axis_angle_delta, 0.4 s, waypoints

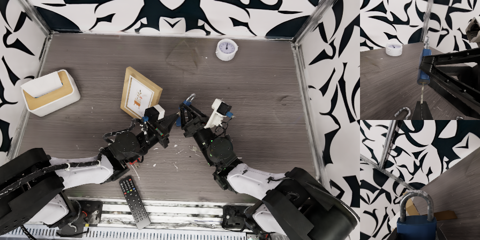R 322 -68 178, 86 50 1, 30 -50 -81, 37. L 298 -32 153, 69 -72 -8, -70 -69 18, 2. Camera 66 -47 777, 34 0 -94, 3 -100 1

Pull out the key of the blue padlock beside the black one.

right position: 0.4 -0.6 0.3; rotation: 0.25 -0.25 -0.94 2.0; gripper: 0.0
left position: -0.5 0.3 -0.5; rotation: 0.36 0.89 -0.28 1.2; gripper: 0.0
